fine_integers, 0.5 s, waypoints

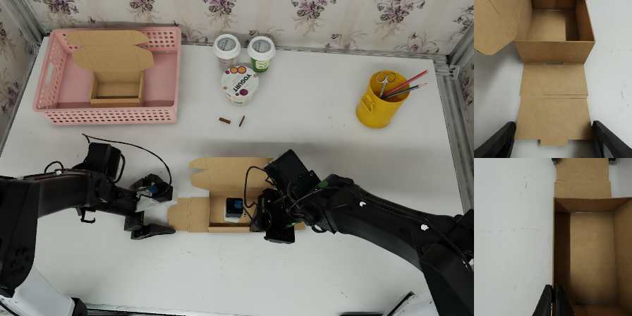R 207 -42 44, -1 52 -85, 100 0 -2, 1. L 249 143 14, -1 -78 -63, -100 0 1, 76. Camera -24 -2 842, 44 0 -90, -1 -100 0
20696,-4242,4366,-19116,-18960,-5254,131,24882,14328,1356,16888,-16911,7950,7632

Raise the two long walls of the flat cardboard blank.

20569,-4152,4348,-19077,-19018,-5214,0,24865,12598,5526,19630,-19496,4556,7156
